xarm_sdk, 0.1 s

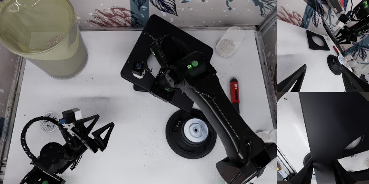R 370 -56 204, 12 23 -97, 91 -42 1, 48. L 258 128 191, 72 -65 -23, -41 -68 61, 86. Camera 147 2 848, 31 1 -95, 0 -100 -1
right.set_servo_cartesian([369.9, -56.5, 203.7, 179.2, -15.2, 65.5])
right.set_gripper_position(432)
left.set_servo_cartesian([257.5, 127.9, 191.2, 110.9, -49.5, 31.9])
left.set_gripper_position(768)

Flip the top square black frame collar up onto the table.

right.set_servo_cartesian([357.2, -35.1, 257.2, 181.8, -23.5, 57.7])
right.set_gripper_position(30)
left.set_servo_cartesian([253.3, 120.4, 196.0, 105.3, -45.3, 32.6])
left.set_gripper_position(760)
